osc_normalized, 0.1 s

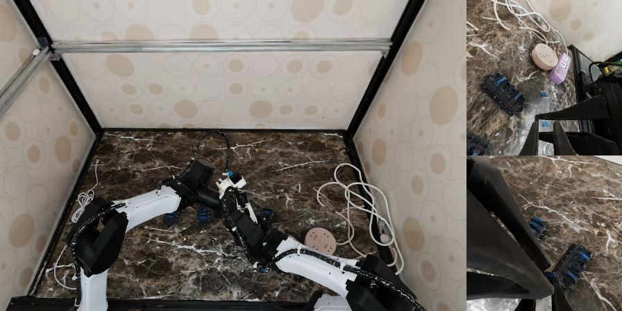R 275 -120 116, 73 6 -68, 20 -97 13, 16. L 291 -105 139, -21 -88 -43, -82 -8 57, 15. Camera -100 -74 929, 62 -1 -79, -2 -100 -1

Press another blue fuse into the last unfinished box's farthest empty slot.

[-0.005, 0.000, -0.006, -0.001, 0.008, 0.001, 0.79, -0.004, 0.000, -0.006, 0.000, 0.000, 0.000, 0.67]
